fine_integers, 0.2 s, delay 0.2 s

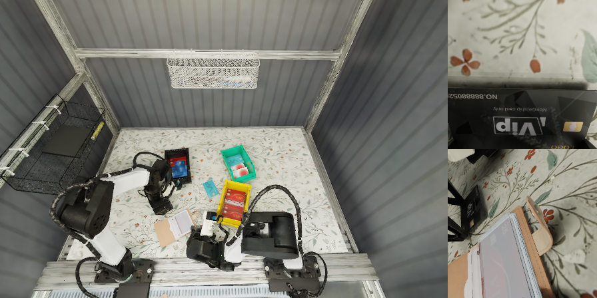R 147 68 24, 72 50 -48, 9 -75 -65, 0. L 254 228 19, -5 5 -100, -83 -56 1, 85. Camera -131 -49 871, 64 -2 -77, -2 -100 0
14720,6808,2448,-22272,2564,-9927,0,25365,22763,1854,-27553,14605,1080,8499

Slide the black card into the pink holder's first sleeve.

14720,6810,2450,-22271,2564,-9927,0,21086,21968,5587,-27395,15007,1032,8372
